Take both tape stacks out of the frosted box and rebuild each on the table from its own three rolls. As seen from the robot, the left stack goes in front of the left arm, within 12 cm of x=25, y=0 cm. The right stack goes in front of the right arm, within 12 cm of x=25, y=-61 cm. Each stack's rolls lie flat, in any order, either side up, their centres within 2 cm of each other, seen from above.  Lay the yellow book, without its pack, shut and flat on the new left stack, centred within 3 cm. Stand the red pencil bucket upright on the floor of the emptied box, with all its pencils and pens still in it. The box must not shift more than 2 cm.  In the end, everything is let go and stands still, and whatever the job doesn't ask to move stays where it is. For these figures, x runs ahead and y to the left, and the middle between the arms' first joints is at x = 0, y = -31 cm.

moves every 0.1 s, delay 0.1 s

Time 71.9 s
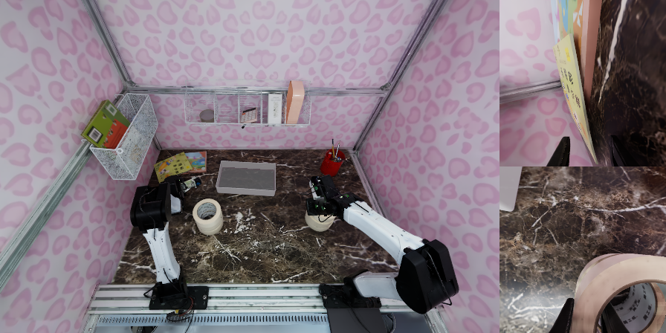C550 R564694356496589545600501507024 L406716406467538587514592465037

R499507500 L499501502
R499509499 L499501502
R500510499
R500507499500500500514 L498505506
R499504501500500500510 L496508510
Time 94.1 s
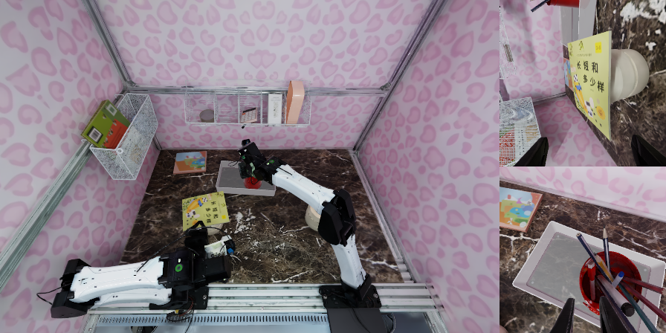C550 R497673392477570568596503529023 L457678322492546588509589454078

R516504479501502497500
R512510485500502497500
R508509488
R505505491
R504501492501501500500
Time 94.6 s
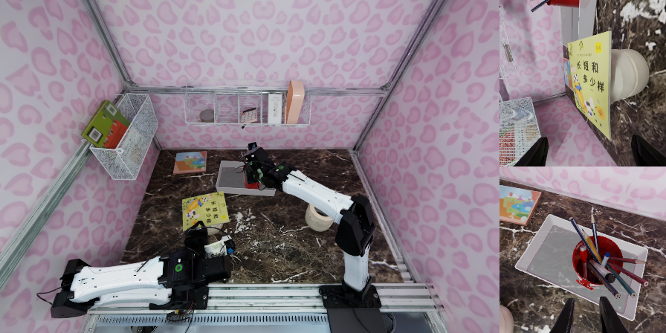C550 R503670384478569569596502529023 L457678322492546588509589454078

R504502491
R504503490501501500500
R504504490
R504503491
R503504494
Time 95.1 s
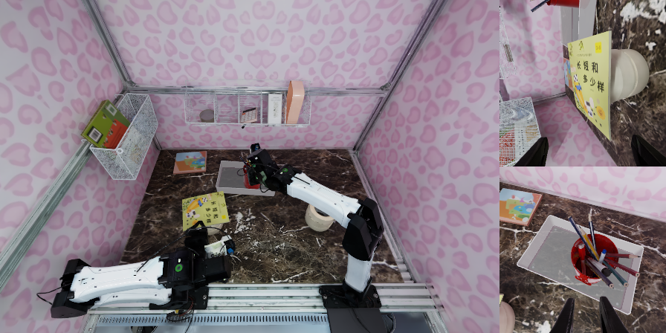C550 R505668382477567570596502528023 L457678322492546588509589454078

R501506496
R500508496
R500510496
R500510496
R500510497
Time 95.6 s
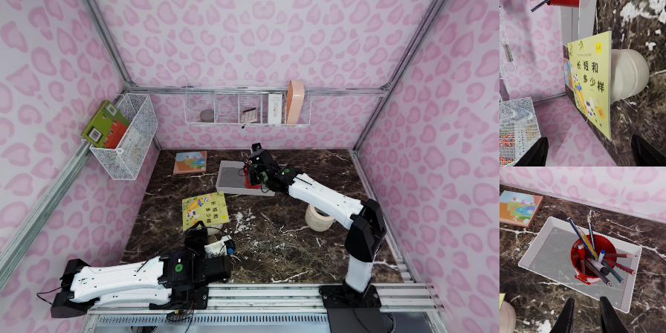C550 R505667381477567571596503528023 L457678322492546588509589454078

R500508497
R500505499
R500503500
hold
R500502500
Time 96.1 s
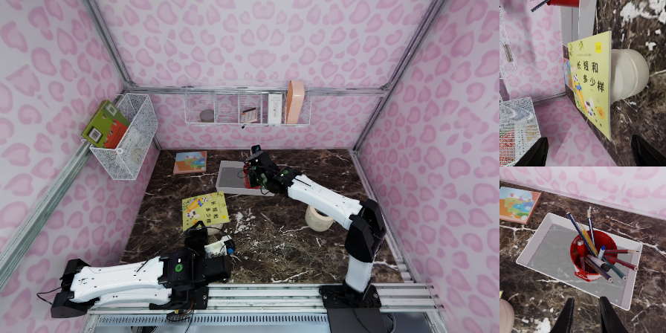C550 R505669380478567571596502528023 L457678322492546588509589454078

R499502500
R499502500
R499502500
hold
hold
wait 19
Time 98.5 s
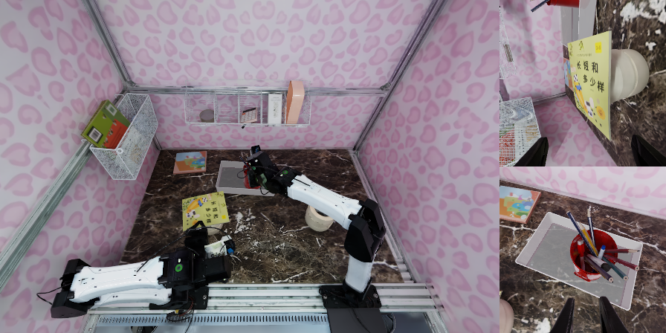C550 R505669380479568570596502528023 L457678322492546588509589454078

done
